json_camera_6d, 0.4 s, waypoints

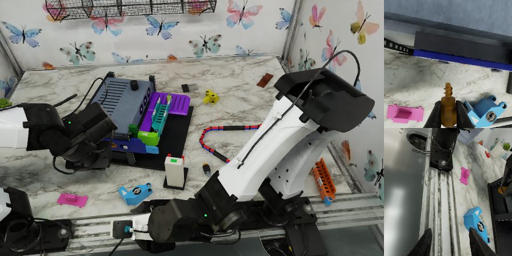R -125 215 618, -79 18 58, -3 -96 26, 50. L -237 90 729, 8 32 94, 100 -6 -6, 19. Camera 685, -1 -69 -72
{"right": {"position": [-0.125, 0.215, 0.618], "rotation": [-0.608, -0.193, -0.770, -0.029, -0.964, 0.265], "gripper": 0.050}, "left": {"position": [-0.237, 0.090, 0.729], "rotation": [-0.037, -0.945, 0.324, 0.996, -0.060, -0.062], "gripper": 0.019}}

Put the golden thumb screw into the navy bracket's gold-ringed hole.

{"right": {"position": [-0.125, 0.215, 0.618], "rotation": [-0.607, -0.193, -0.771, -0.029, -0.964, 0.265], "gripper": 0.050}, "left": {"position": [-0.224, 0.077, 0.728], "rotation": [0.104, -0.961, 0.256, 0.983, 0.059, -0.176], "gripper": 0.000}}
